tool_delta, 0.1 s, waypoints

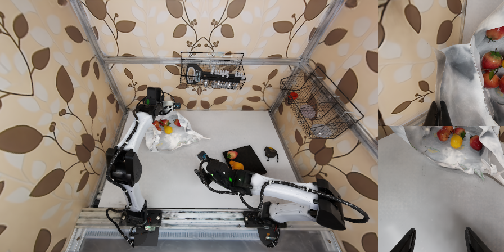R 59 728 319, -53 61 59, 74 0 67, 57. L -156 613 653, 3 58 81, 0 81 -58, 2. Camera 890, 0 78 62, 100 0 0

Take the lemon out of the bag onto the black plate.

R504500498500500501499 L485496503501490506498
